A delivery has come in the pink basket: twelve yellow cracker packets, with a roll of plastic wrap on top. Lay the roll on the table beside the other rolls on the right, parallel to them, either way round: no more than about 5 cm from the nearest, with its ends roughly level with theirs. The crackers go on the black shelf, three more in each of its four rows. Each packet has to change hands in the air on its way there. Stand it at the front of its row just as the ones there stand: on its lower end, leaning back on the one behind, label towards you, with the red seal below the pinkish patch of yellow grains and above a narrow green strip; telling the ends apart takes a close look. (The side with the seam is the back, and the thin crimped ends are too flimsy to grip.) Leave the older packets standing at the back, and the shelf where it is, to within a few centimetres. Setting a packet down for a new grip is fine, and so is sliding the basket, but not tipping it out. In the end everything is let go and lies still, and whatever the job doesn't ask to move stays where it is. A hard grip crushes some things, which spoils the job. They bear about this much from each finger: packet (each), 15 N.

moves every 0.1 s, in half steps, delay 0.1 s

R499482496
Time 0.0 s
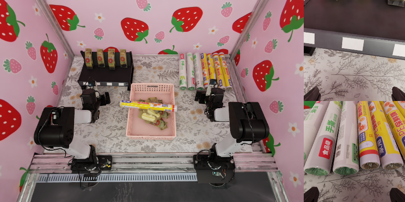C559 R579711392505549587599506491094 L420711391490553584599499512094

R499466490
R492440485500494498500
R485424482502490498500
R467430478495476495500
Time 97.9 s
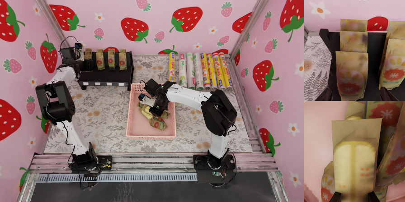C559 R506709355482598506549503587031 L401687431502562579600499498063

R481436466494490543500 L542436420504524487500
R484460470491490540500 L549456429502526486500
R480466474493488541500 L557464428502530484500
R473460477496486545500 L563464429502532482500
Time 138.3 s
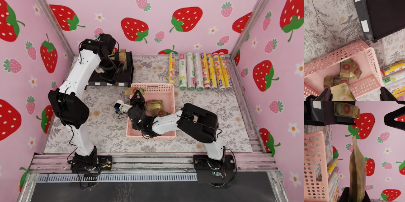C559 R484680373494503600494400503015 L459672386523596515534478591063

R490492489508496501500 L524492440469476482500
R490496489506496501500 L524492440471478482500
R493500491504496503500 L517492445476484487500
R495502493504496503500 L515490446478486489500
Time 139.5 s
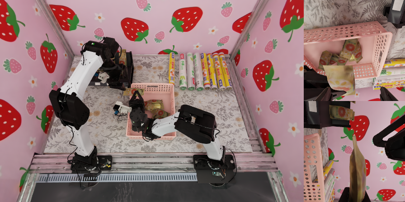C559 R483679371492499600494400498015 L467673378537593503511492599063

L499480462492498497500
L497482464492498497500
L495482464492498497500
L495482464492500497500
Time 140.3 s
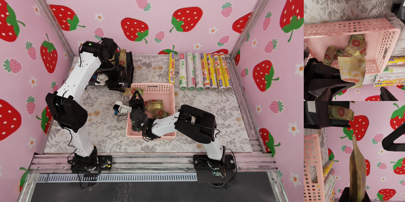C559 R483679371492499600495400498015 L467670373539592501509495599063

hold
hold
L501502504
L501502504
L501502504
L501502504
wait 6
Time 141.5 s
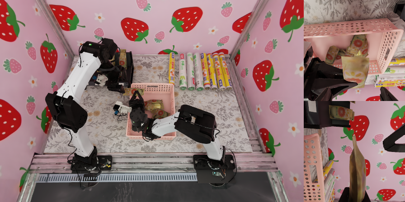C559 R483679371492499600494400498014 L467670373539592500509496599063

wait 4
L508520503
L514534502502502498500
L512536500
L512530502
L513516506508498497500
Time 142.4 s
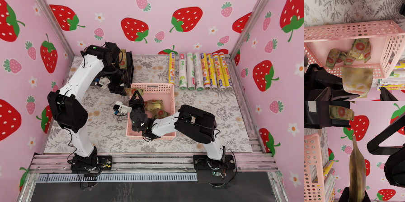C559 R483679371492499600494400498014 L468676372538592498511498599063

L514516502506498497500
L512510500506498497500
L506500499506498497500
L504498499506498497495
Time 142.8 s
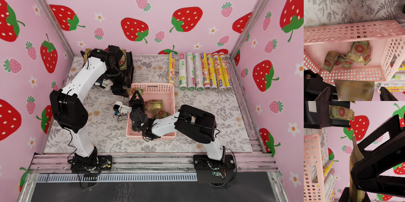C559 R483679371492499600494400498014 L471680373538592498511498599063

L504498497506498497495
L505502495506498497495
L507502495506498497495
L505496495506498497495
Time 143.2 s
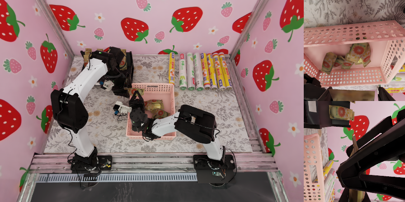C559 R483679371492499600494400498014 L471683373538592498511497599057

L502488498506498497495
L499486496506498499495
L497484494504498499495
L497484494504498499495
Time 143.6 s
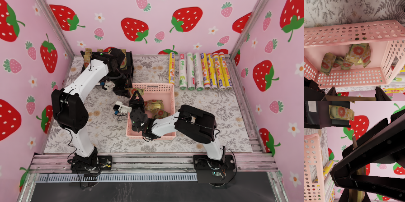C559 R483679371492499600494400498014 L472684374539592499511497599050

L497484494504498499495
L497486494504498499495
L497492494502498500495
L497500496500498500495
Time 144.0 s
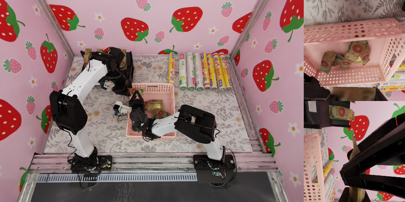C559 R483679371492499600494400498014 L472682373540592501510495599043

L498504500498500500495
L500504502500500500495
L500502502500500500495
L500502502500500500495
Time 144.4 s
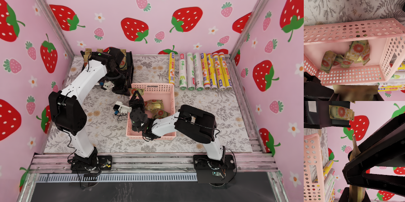C559 R483679371492499600494400498014 L472682373539592501510495599035

L500502502500500500495
hold
hold
hold
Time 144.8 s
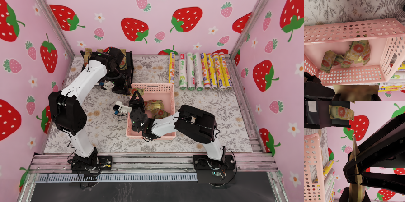C559 R483679371492499600494400498014 L472682372539592501510495599032

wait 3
R500498500500500500529
R500498500500500500529
R500498500500500500516
L498504498
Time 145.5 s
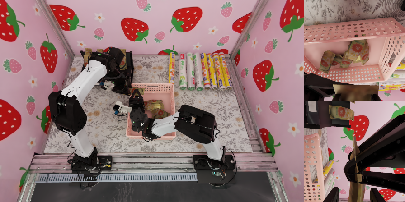C559 R483679371492499600494400498043 L472682373540592502510494599032

L497502496
L499502496
R504506487 L494496515500504502500
R507512475 L488488534501506504500
R515522460494500503500 L484484549508514511500
R522526451489502510500 L479484555514522516500
R528520468480504517500 L476490546519532524500
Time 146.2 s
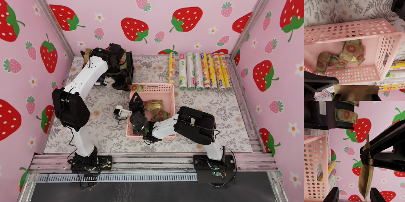C559 R482683367489501599491400500043 L472680379538593503513492599032

R530506486473506524500 L475494542522538527500
R529496502467508529510 L475498542524542531500
R525502509464508529510 L476498544525544533500
R520508513461506527506 L476498546527544533500
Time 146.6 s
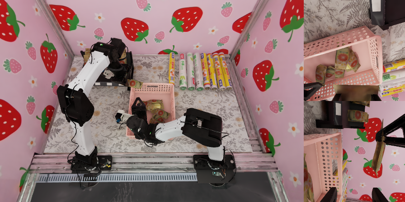C559 R485687363488515598501401515052 L468679387527596509532482593032

R520514515459506526500 L480498547527546533500
R522512513459504526500 L480498547529548533500
R520508511457504528500 L481496551529548533500
R517504510458504530500 L483494555531548534500
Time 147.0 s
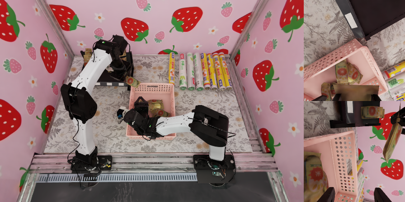C559 R487691365488531594509406532053 L466679392517597515550478584032

R513500508460504530500 L484492561533546534500
R511500509460502530500 L486490564535546534500
R511498507460502530500 L487490566534546532500
R511496507460502530500 L487490568534546532500
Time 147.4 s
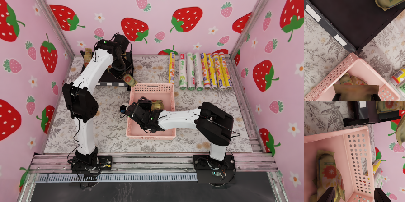C559 R489696366485549586519416551053 L463679399507597525569477568032

R507492507460502532500 L487492568535548534500
R505490507460502532500 L485496569535546534500
R505490505460502532500 L485494569535546534500
R503488506462502531500 L485482571539546533500
